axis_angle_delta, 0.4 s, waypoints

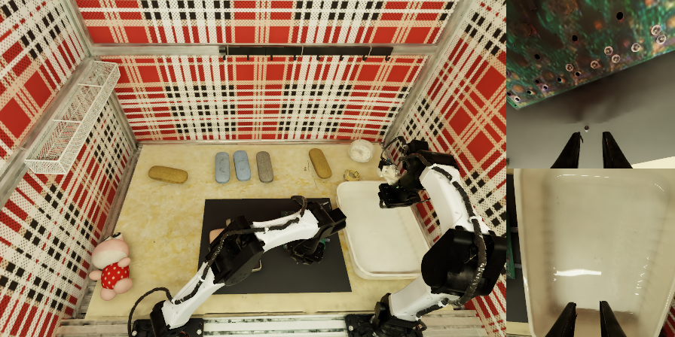R 314 -361 174, 16 2 -99, 9 -100 0, 20. L 196 -96 33, -6 4 -100, -44 -90 -1, 21. Camera -128 80 895, 64 -3 -77, -2 -100 1

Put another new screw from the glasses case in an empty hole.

right position: 0.0 0.0 0.0; rotation: 0.68 -0.66 0.32 0.2; gripper: 2.0
left position: -0.1 0.1 0.1; rotation: 0.81 0.58 -0.03 0.5; gripper: 2.2
